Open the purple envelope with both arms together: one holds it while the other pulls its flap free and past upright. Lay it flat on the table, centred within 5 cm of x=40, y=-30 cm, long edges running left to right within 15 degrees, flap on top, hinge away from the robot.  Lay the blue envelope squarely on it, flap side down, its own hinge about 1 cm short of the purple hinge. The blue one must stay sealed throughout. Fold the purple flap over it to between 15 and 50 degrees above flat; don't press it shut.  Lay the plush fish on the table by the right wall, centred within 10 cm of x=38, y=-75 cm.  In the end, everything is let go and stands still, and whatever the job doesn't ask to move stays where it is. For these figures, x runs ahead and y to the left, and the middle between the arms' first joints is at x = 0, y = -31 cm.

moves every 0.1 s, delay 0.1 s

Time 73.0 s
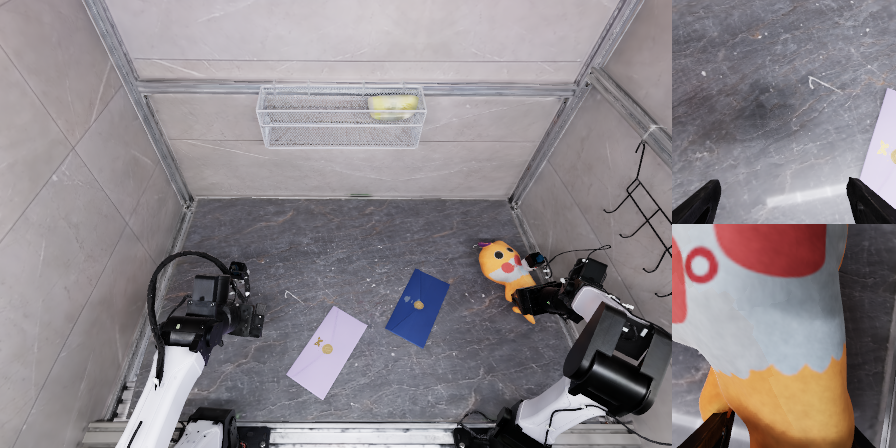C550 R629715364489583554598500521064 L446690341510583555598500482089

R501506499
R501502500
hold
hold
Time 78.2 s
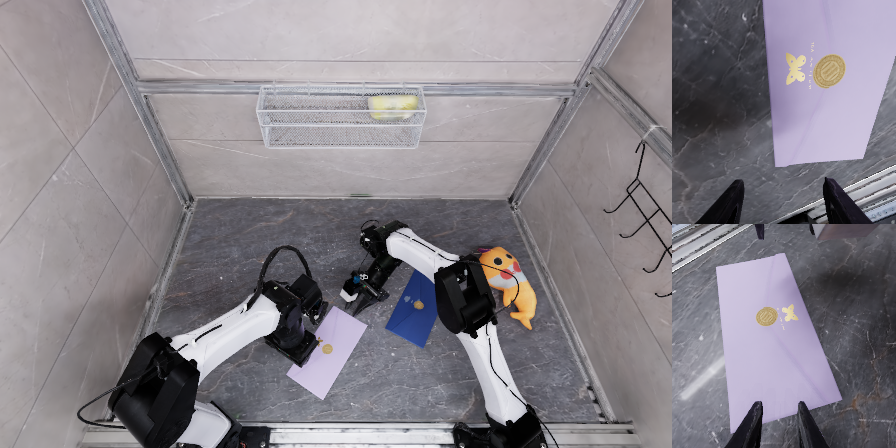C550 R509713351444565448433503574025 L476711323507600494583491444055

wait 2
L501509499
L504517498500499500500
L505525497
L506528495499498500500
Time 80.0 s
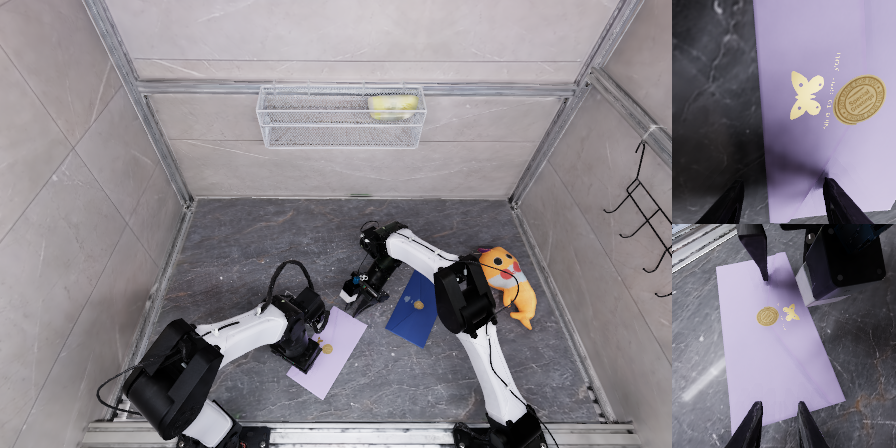C550 R509714351445565447434504575025 L478724323508600496584491447055

L500506494498500501495
L500506493498500502495
L499506493498500502492
L499506494498500501492
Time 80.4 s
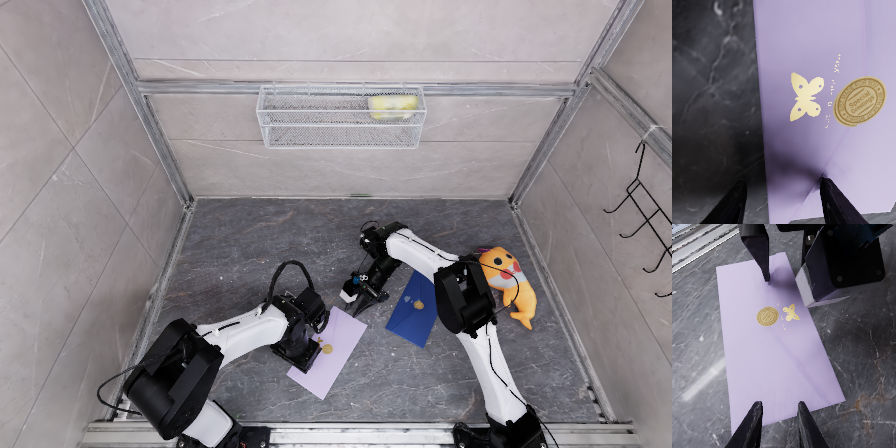C550 R509714351445565447434504575025 L478724323507600497584492447049

L499506494497500501492
L499505494497500501492
L500505493497500500492
L500505493496500500492
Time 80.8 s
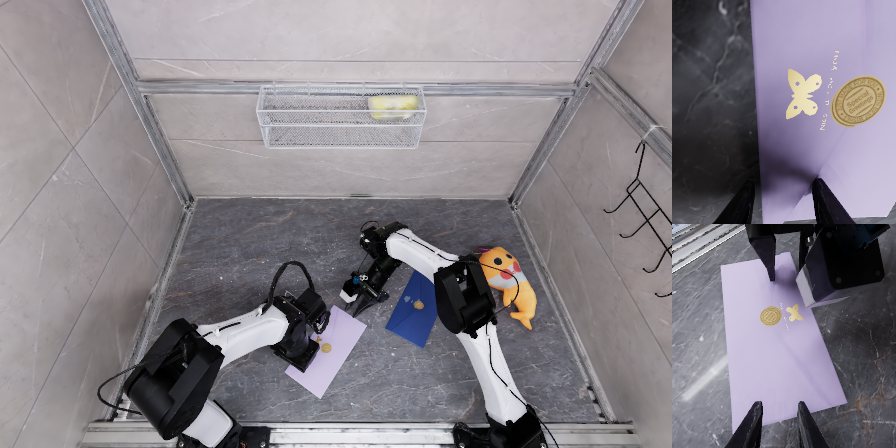C550 R509714351445565447434504575025 L478724324506600498585494447038

L501505492496501499492
L501505492496501499492
L501505492496501499495
L501505492496501499506
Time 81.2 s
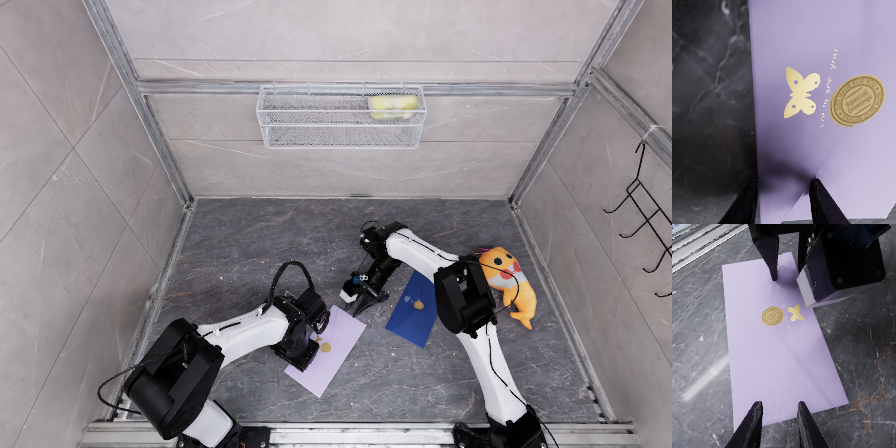C550 R509714351445565447434504575025 L478724324506600498585494447035

L501505492496501499500
L501505492496501499500
L501505492496501499500
L501505492496501499500
L501505492496501499500
L501505492496501499500
L501505492496501499500
L501505492496501499500
L501505492496501499500
L501505492496501499500
L501505492496501499500
L501505492496501499500
L501505492496501499500
R500509500 L501503494496501499500
R500518500 L501502496496501499500
R499517500 L501502496496501499500
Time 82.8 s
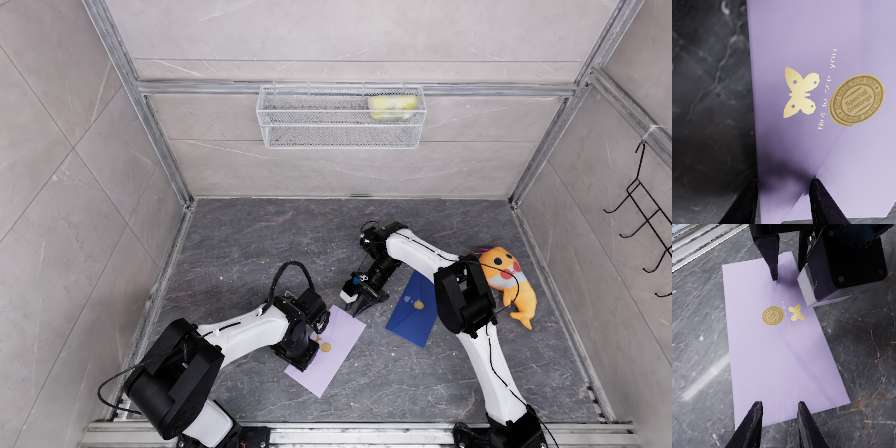C550 R510715351445565447433504575025 L478724324506600498585494447035

R499520501 L501500498497501499500
R499521502 L502499499497501499500
R500521501 L502499500497501499500
R501521502 L502499500497501498500
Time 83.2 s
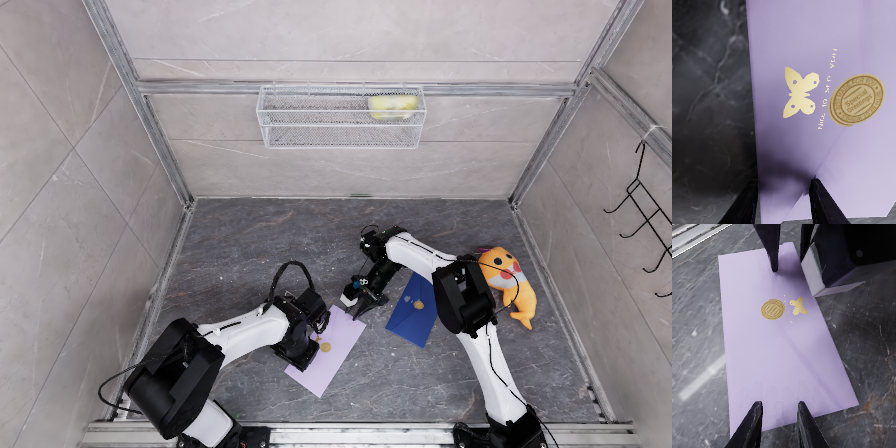C550 R510718351444565448433502575025 L478724324505600497584494447035

R502522501 L502499500497501498500
R502521500 L502499500
R503522500 L502499500
R504522501 L502499500
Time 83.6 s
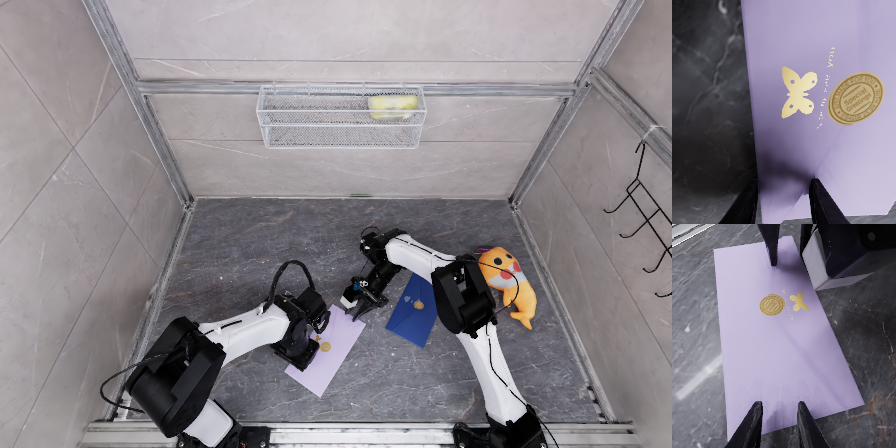C550 R510719351444565449433501575025 L478724324506600497584494446035

R504523500 L502499500
R505522500497500499500 L503499500
R504520500497500499500 L502499500
R504519500497500499500 L502499500
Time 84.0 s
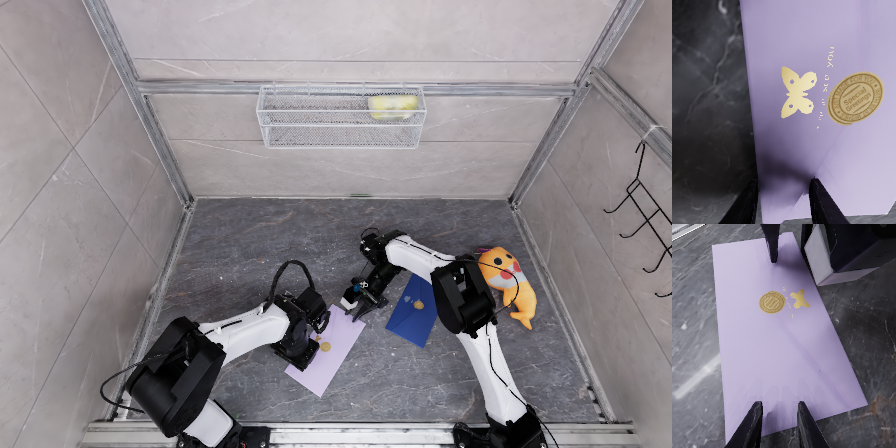C550 R510720351444565449433500574025 L478724324506600497584494446035

R503519499497500498500 L502499500
R503519499496500498500 L502498500496500495500
R503517499497500498500 L502498500494500492500
R502511500 L502497500493501489500
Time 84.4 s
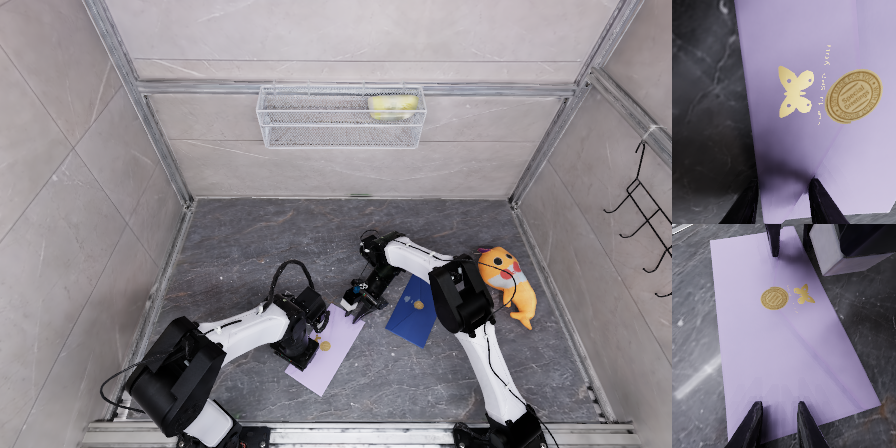C550 R510723351444564448433501574025 L478724324508600495584490447034

R503510500 L502497500493501488500
R502510500 L502497500492501488500
R502509500 L502498500493501488500
R502509500 L502498500493501488500
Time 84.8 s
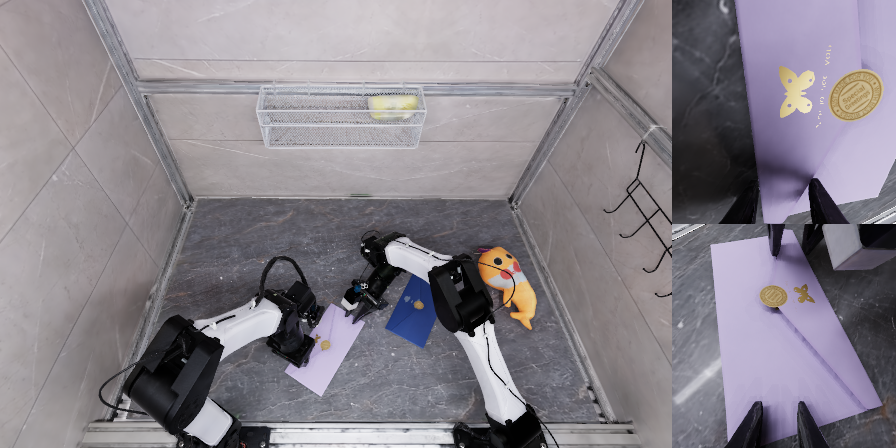C550 R510723351442562447434502575025 L478723324519598488583478448034

R503509501 L502498500493501488500
R503508501 L502498500494501491500
R503508501 L503499500496501494500
R503508501 L502500500498501497514
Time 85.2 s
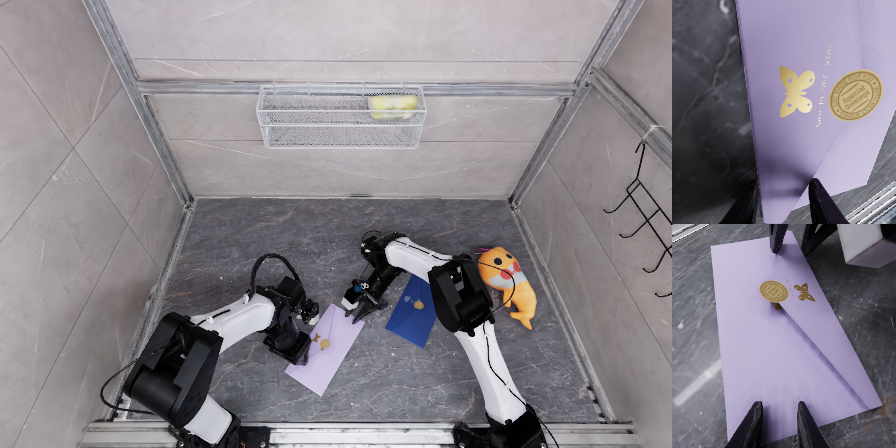C550 R510723351442562447434502575025 L477723324527595483580468450034

R503508501 L502500500499501498512
R503508501 L501500500499501498508
R503508501 L498502501
R503508501 L498502502
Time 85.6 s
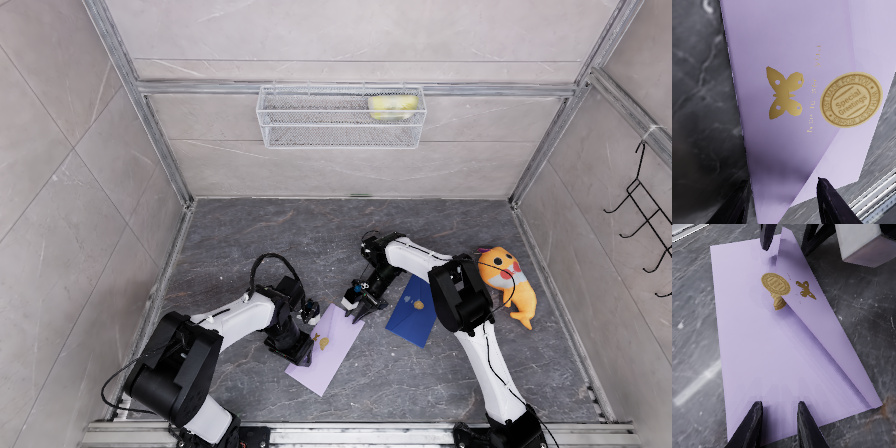C550 R510723351442562447434502575025 L478722323529594481580465451046

R503508501 L498502502
R503508501 L498502502
R503508501 L498502502
R503508501 L498502502
R503508501 L498502502
R503508501 L498502502
R503508501 L498502502
R503508501 L498502502
R503508501 L498502502
R503508501 L498502502
R503508501 L498502502
R503508501 L498502502
R503508501 L498502502
R503508501 L498502502
R503508501 L497495502502500503500
R503508501 L495488502504500506500
R503508501 L494481502506499510505
R503508501 L492474502509499514505
R503508501 L494472505512498516505
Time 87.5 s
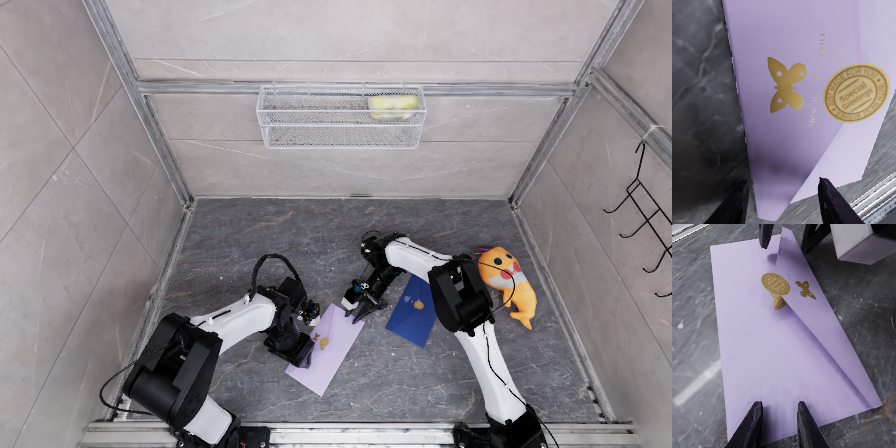C550 R510723351442562447434502575025 L478721322523596483582472449050

R503508501 L495475507514498518500
R503508501 L494481506514497520500
R503508501 L493484506514497521500
R503508501 L492484508515496521505
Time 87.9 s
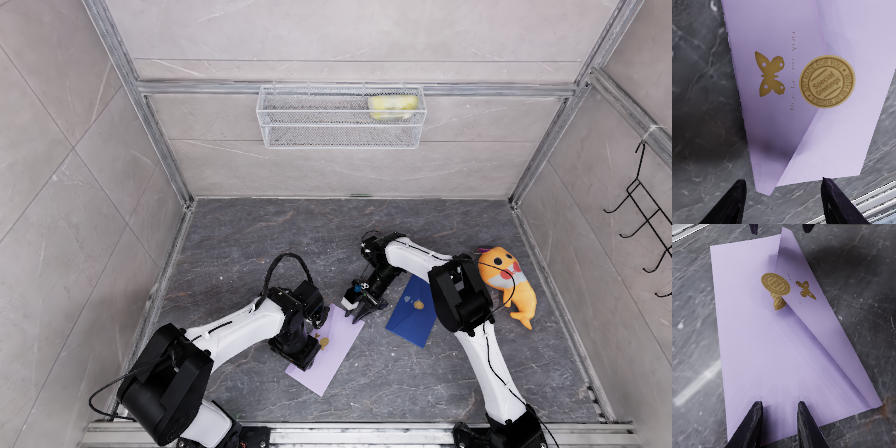C550 R510723351442562447434502575025 L479717321508599492583489446052

R503508501 L493484510516496522505
R503508501 L493486510516496521505
R503508501 L492488509515496521500
R503508501 L492490508514496519500
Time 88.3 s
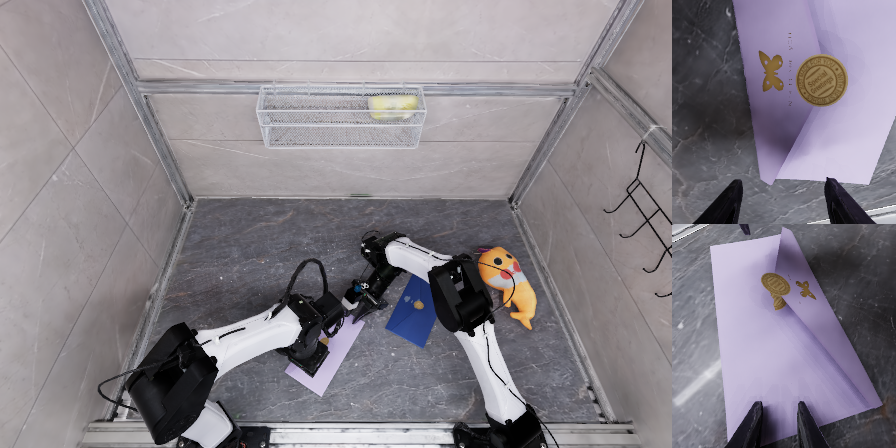C550 R510723351442562447434502575025 L480716321489599504583511445058

R503508501 L493491509514496518500
R503508501 L495495509512497513500
R503508501 L496498508509497509500
R503508501 L496499508507497505500
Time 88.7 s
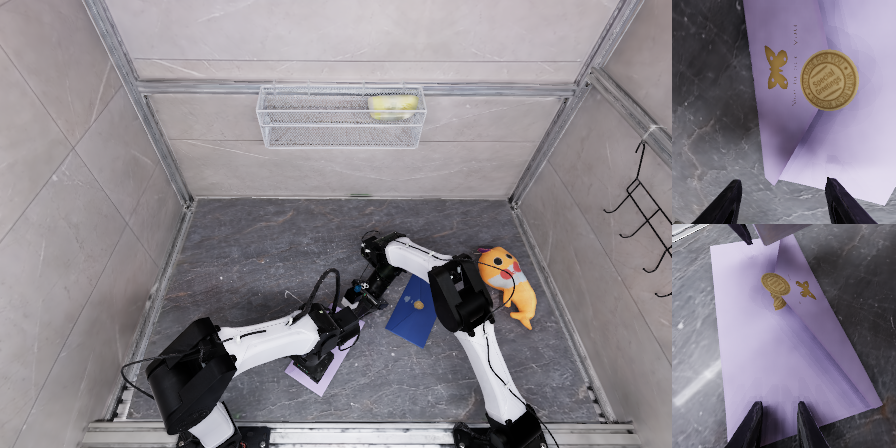C550 R510723351442562447434502575025 L479717320475596512580528447058

R503508501 L497501508506498504500
R503508501 L497503508505499502500
R503508501 L495504508505500502500
R503508501 L492502509504500502500
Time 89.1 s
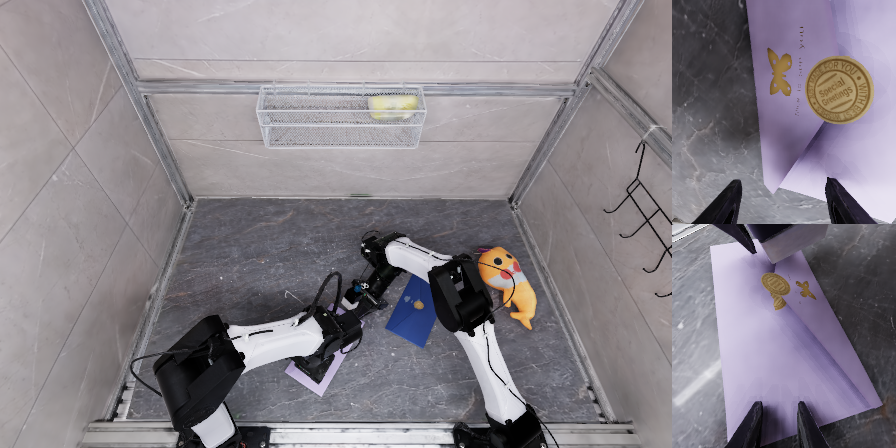C550 R510723351442562447434502575025 L479720321472595514581531450058

R503508501 L491500511504500502500
R503508501 L489497513504500502496
R503508501 L486494515504501502500
R503508501 L485490515503502502492
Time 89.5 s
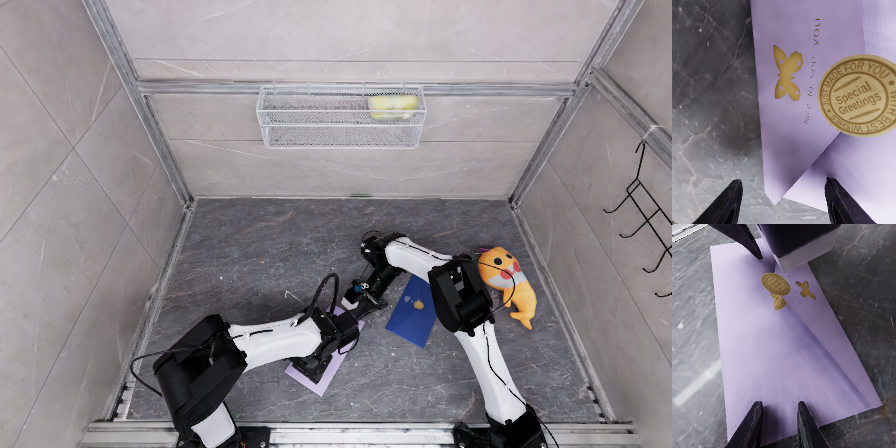C550 R510723351442562447434502575025 L477721322472595514581531451057

R503508501 L485487515504502501495
R503508501 L485484514504502501492
R503508501 L485483514504502501493
R503508501 L486484514504503501492
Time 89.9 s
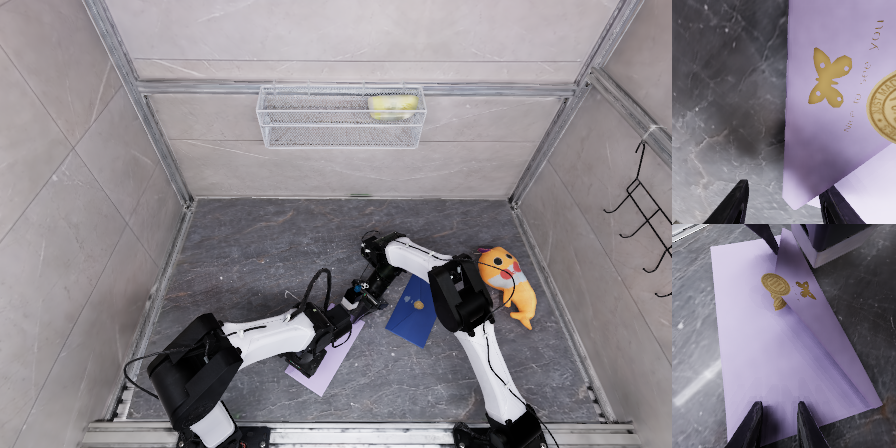C550 R510723351442562447434502575025 L474720324472595513582531452045

R503508501 L485487512504503502494
R503508501 L486488511503503502500
R503508501 L486490510503502502500
R503508501 L487490511504502502500
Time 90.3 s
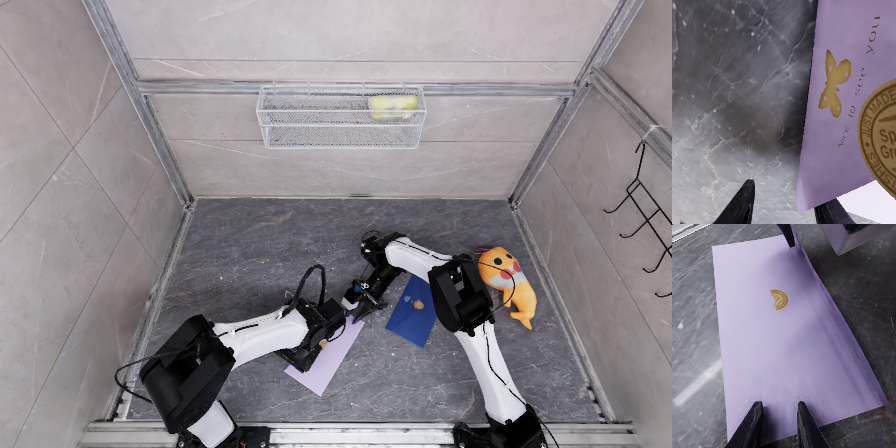C550 R510723351442562447434502575025 L471720326472595513582531451040

R503508501 L487491511504502502500
R503508501 L490491511504502501500
R503508501 L492490510505502501500
R503508501 L494490509505502501500
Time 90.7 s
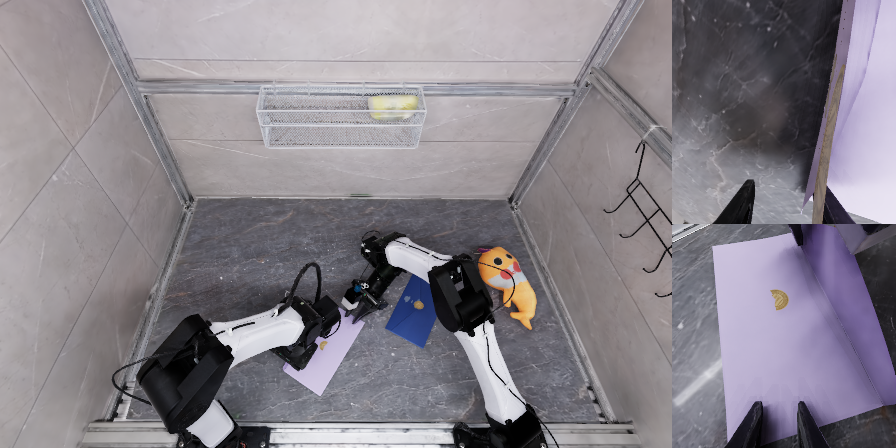C550 R510723351442562447434502575025 L469720327471595513581531451040

R503508501 L495489508505502501500
R503508501 L496489508505502501500
R503508501 L495490508504501501500
R503508501 L496491507504501501500
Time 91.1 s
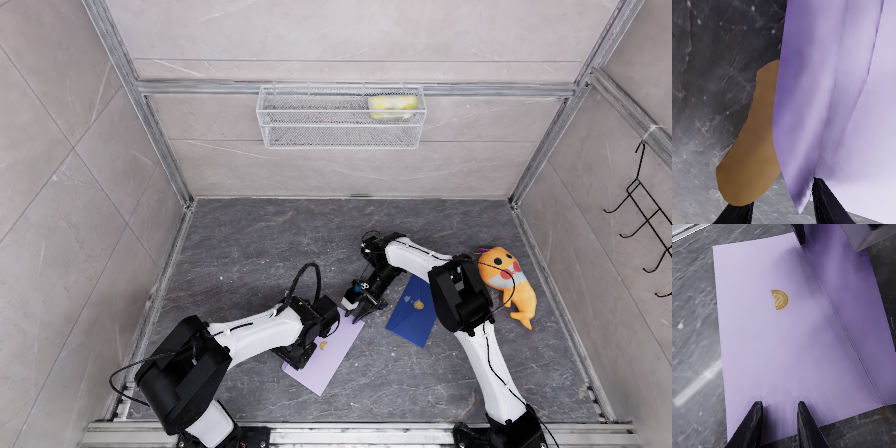C550 R510723351442562447434502575025 L469719328472595514581532450040

R503508501 L497494505
R503508501 L499496502
R503508501 L500498501
R503508501
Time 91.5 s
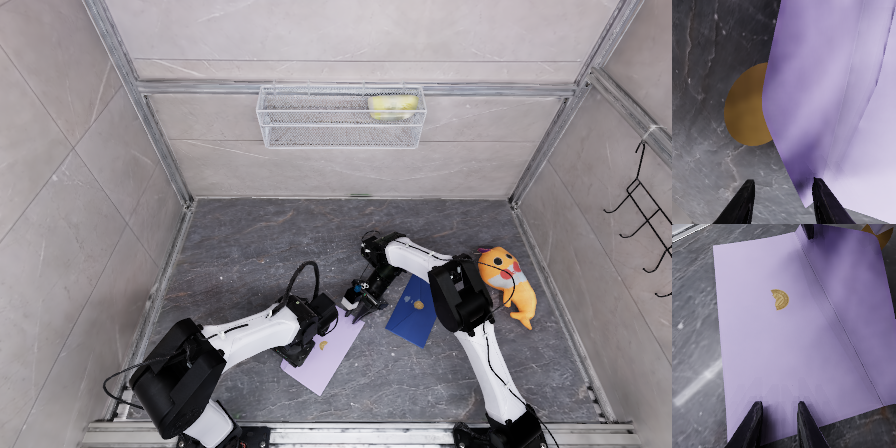C550 R510723351442562447434502575025 L468718329471594518580534451040

R503508501
R503508501
R503508501
R503508501
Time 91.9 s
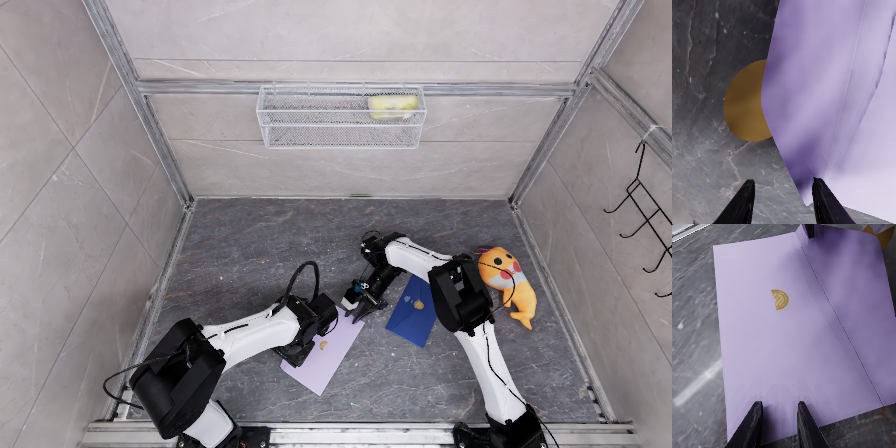C550 R510723351442562447434502575025 L467718329470594517580534451040

R503508501
R503508501
R503508501
R503508501 L504502497496500494500
R503508501 L508504495493500489500
R503508501 L512506493491500484505
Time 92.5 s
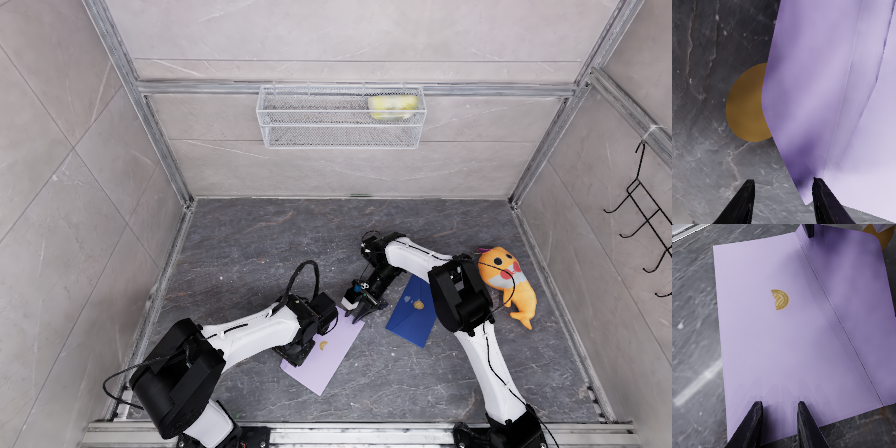C550 R510723351442562447434502575025 L468718329472595516581532451040

R503508501 L516507491490500481505
R503508501 L518509490489501481505
R503508501 L518511489489502481500
R503508501 L515511489491502486495
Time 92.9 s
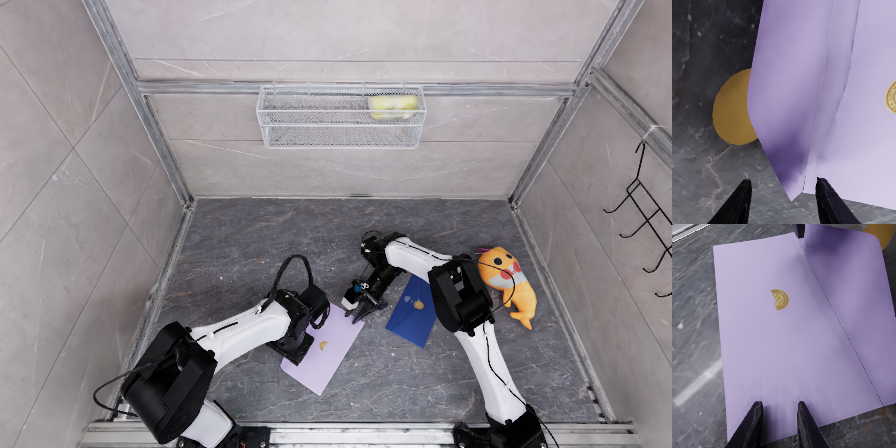C550 R510723351442562447434502575025 L470718328487599508585516450045

R503508501 L512509490494502490495
R503508501 L509506493497502494492
R503508501 L506506495498501496492
R503508501 L504506496498501497492
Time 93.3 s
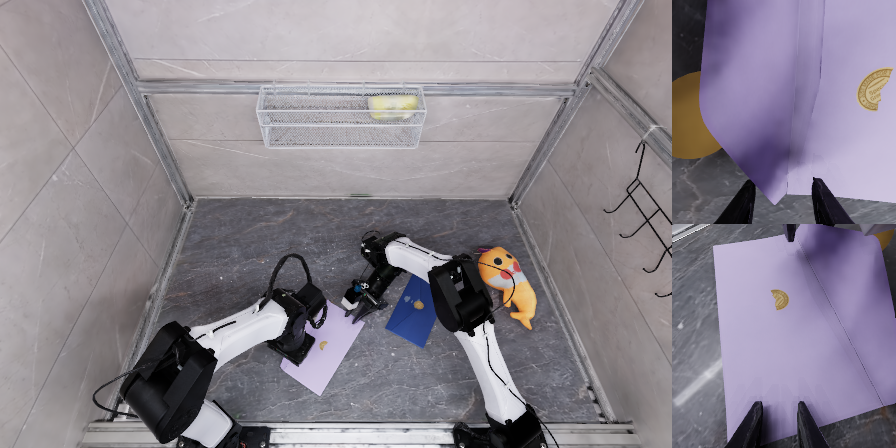C550 R510723351442562447434502575025 L473719326494600503586506449035

R503508501 L504505496499501497492
R503508501 L503506496499501497492
R503508501 L503505497499501498492
R503508501 L502502498499501498492
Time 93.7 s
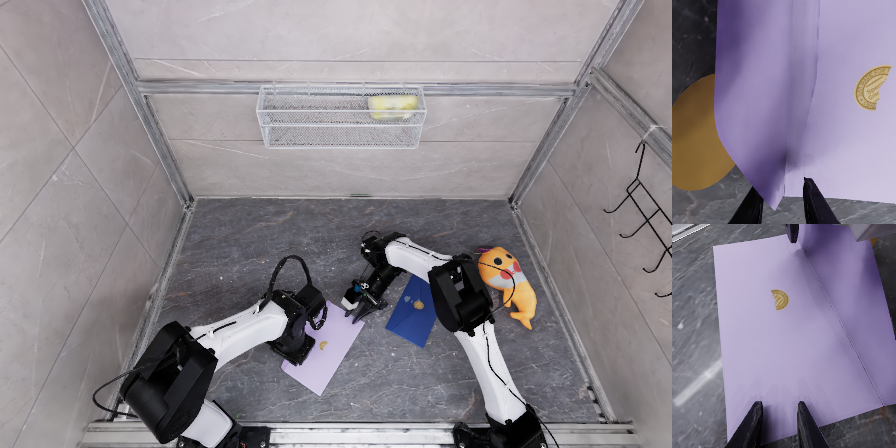C550 R510723351442562447434502575025 L473720325496600501585504448024

R503508501 L502500500500500499492
R503508501 L501500500500500500492
R503508501 L500500500500500500494
R503508501
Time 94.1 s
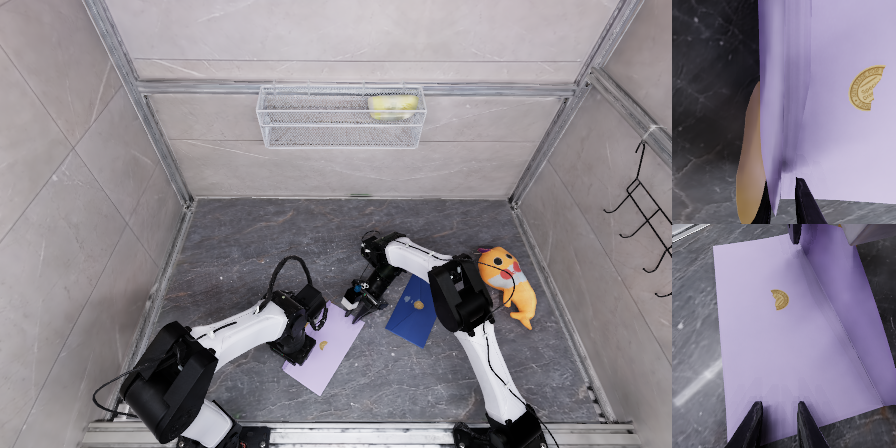C550 R510723351442562447434502575025 L474720326497600501585503448013

R503508501
R503508501
R503508501
R503508501 L499500500500500500495
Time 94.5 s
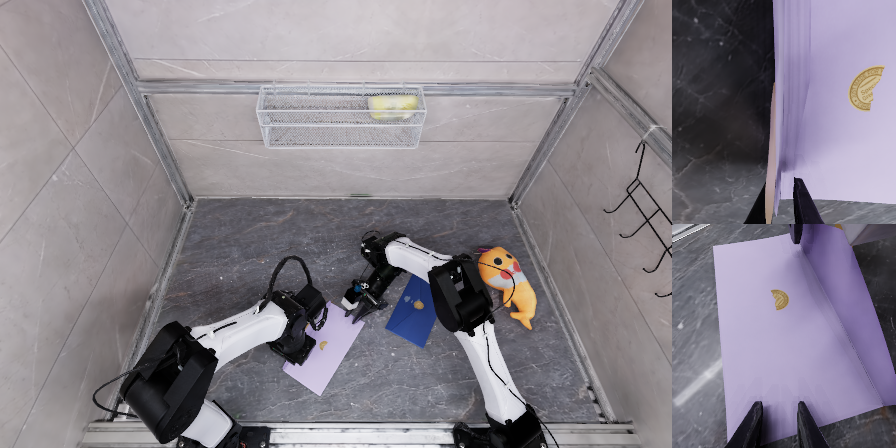C550 R510723351442562447434502575025 L474720326497600501585503448013

R503508501 L499500500500500500495
R503508501 L499500500500500500495
R503508501 L499500500500500500495
R503508501 L499500500500499500495
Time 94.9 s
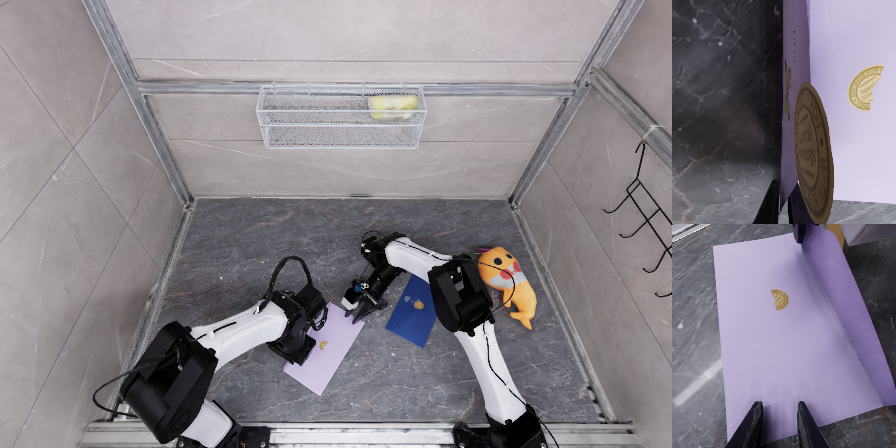C550 R510723351442562447434502575025 L474720325498600501584502446004

R503508501
R503508501 L498500502501497501500
R503508501 L498500502501497502500
R503508501 L498500502501497502506
R503508501 L498500502501497501500
R501495503 L498500502501497501500
R499481504 L498500502
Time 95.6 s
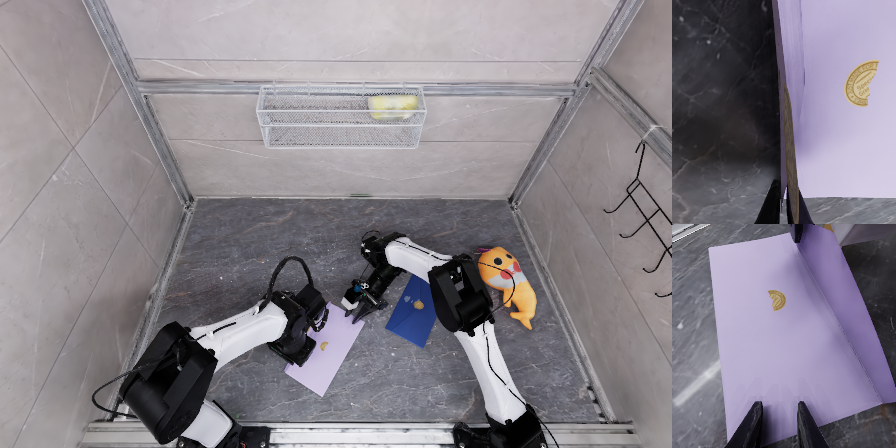C550 R510722351442562447434502575025 L474720325498600500584501446003

R499469506 L498500502
R499457506
R506446513499500499500
R515439520499500499500 L502500498499504499500
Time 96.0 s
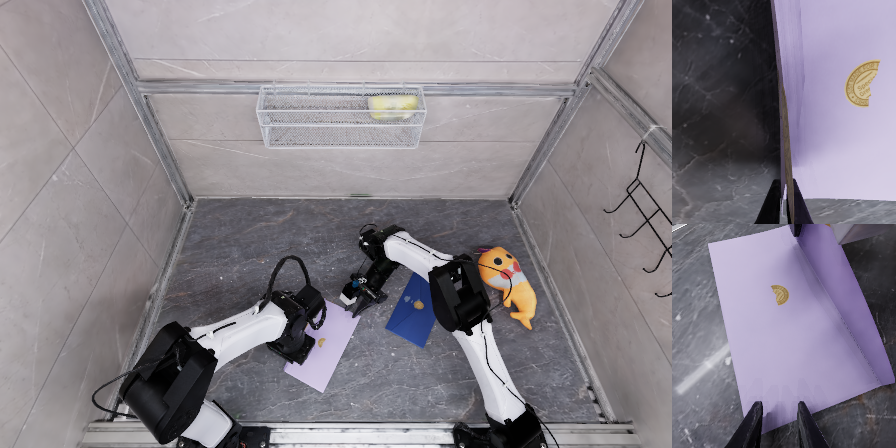C550 R509717356446568450432501573025 L473720326496600502587504451003

R528449513504496492509 L503500498499504499500
R542461503509493485509 L503500498499504499500
R551473487514490476518 L503500498499503499500
R551471482522486474513 L503500498499503499500
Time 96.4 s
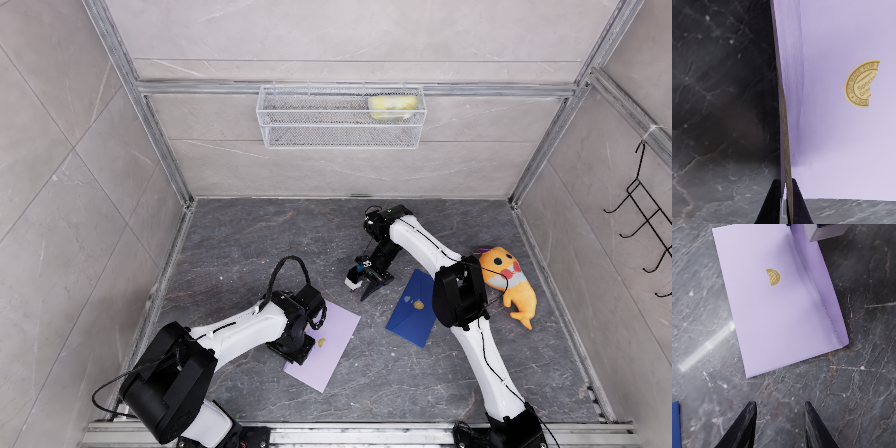C550 R519714362458578454429504571040 L473720326496600502586504450003

R549466484528484475519 L502500498
R542466492533483478513 L502500498
R547482496538481476507 L502500498
R557499497542480472500
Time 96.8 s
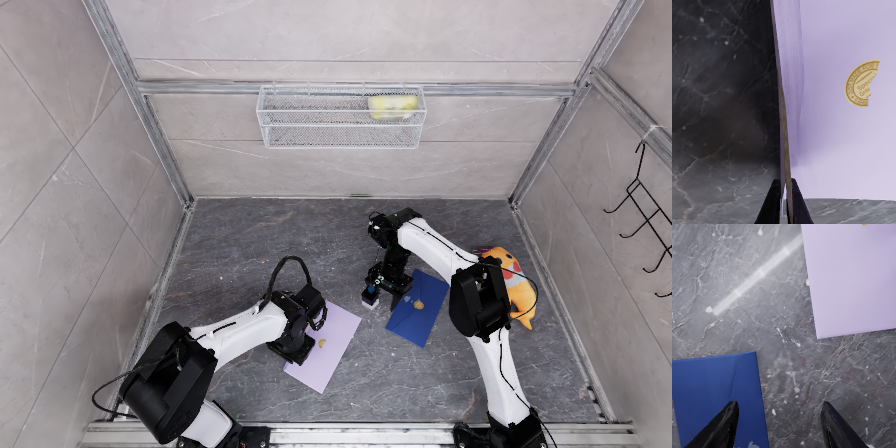C550 R534711354492595469420512559059 L473720326497600502585504448003

R542498503534485480500
R519488516526491491500
R498480525519496501500
R495479516512498504500
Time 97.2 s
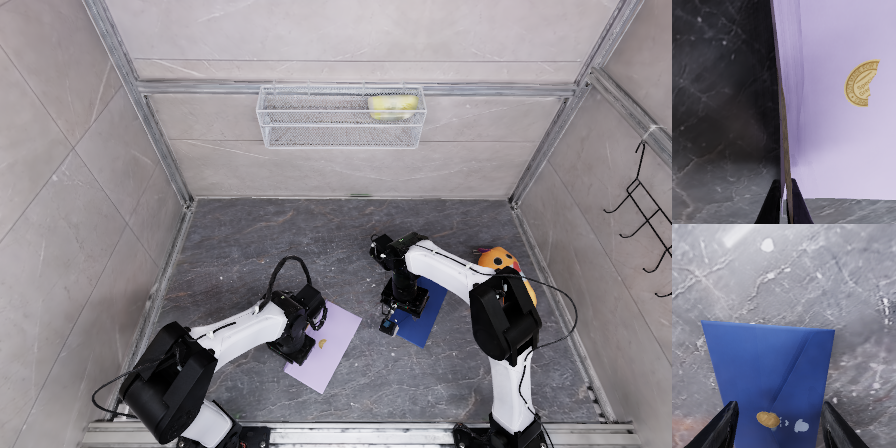C550 R546716353515598491416518552059 L474720326497600502585504448003

R495478507507498505500
R495478502505498505500
R495479501504499505500
R496482500503499504500
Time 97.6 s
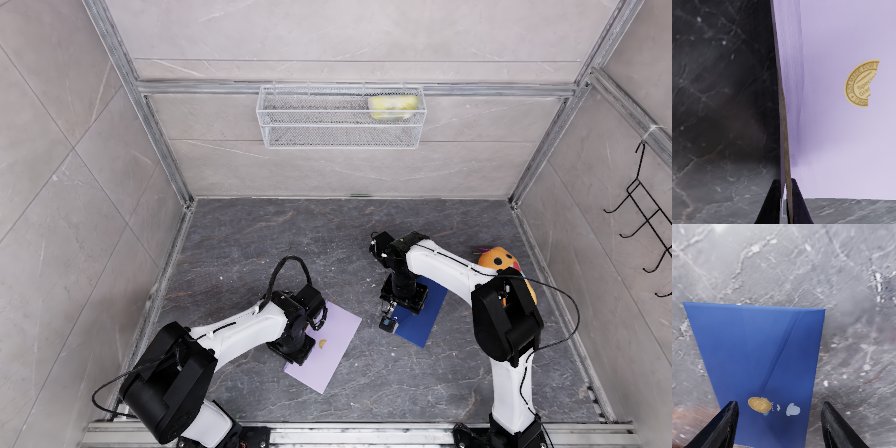C550 R546714354515599495415515551059 L474720326497600502585504448003

R497489499501500503500
R498496498
R499500498
R499500498
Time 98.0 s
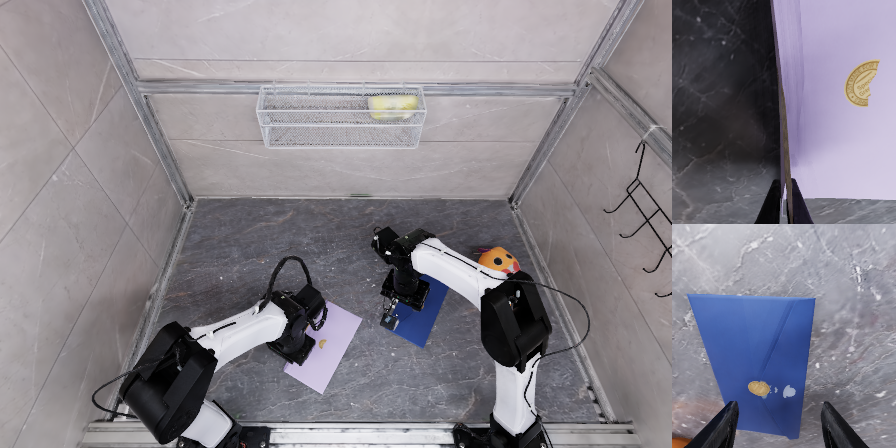C550 R545711355512599499415511551059 L474720326497600502585504448003

R499501498
R499501498
R499502498
R500502499
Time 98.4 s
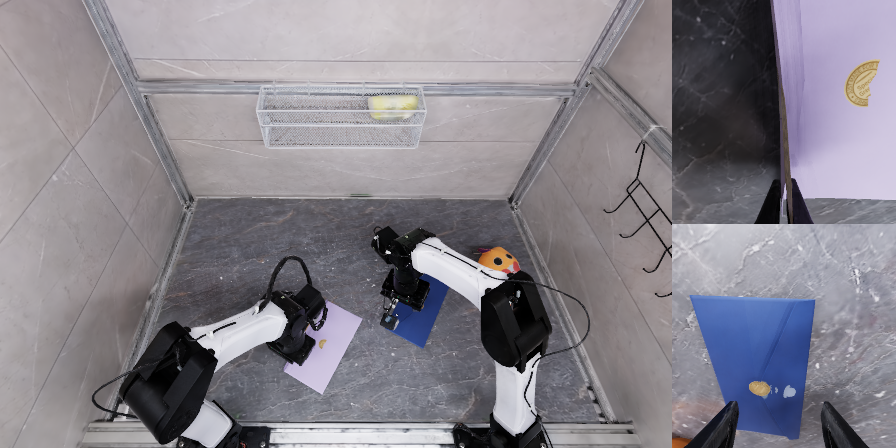C550 R545710355512599498415511551059 L474720326497600502585504448003

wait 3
R499510498
R497519496501500500500
R496527495
R496529495
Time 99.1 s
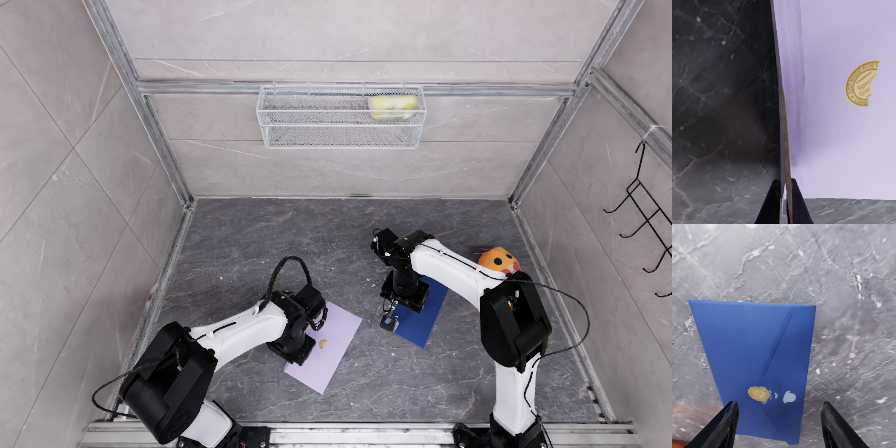C550 R545714353512599497414512550059 L474720326497600502585504448003

R495523501503501501500
R496521503503502502500
R497520503502502501500
R498518502
